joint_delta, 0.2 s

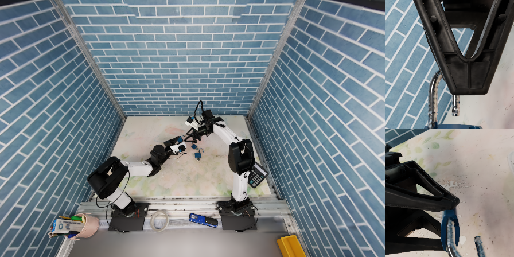R joints 20 113 97 -50 -59 -38, 370 -25 210, -8 88 -47, 92 -11 -38, 73. L joints -39 94 35 55 -6 53, 361 28 190, 83 -56 -8, -38 -45 -81, 37. Camera -139 -59 903, 64 0 -77, -1 -100 -1

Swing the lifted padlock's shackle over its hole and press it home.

R503500500525515513499 L500500500499500500463
